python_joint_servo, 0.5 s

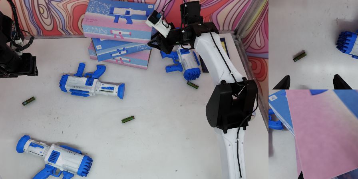R joints 9 147 140 -45 -41 -42, 593 -111 147, 37 71 -60, 89 -45 3, 22. L joints 3 119 112 -71 1 0, 446 335 157, 20 1 -98, 8 -100 0, 65. Camera 20 -17 795, 49 -3 -87, -3 -100 2
right.servo_j([0.149, 2.558, 2.447, -0.790, -0.707, -0.727])
right.gripper.move(0.022)
left.servo_j([0.060, 2.072, 1.958, -1.246, 0.010, 0.000])
left.gripper.move(0.065)

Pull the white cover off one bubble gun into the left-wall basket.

right.servo_j([0.109, 2.480, 2.359, -0.845, -0.716, -0.799])
left.servo_j([0.046, 2.015, 1.863, -1.246, -0.023, -0.123])
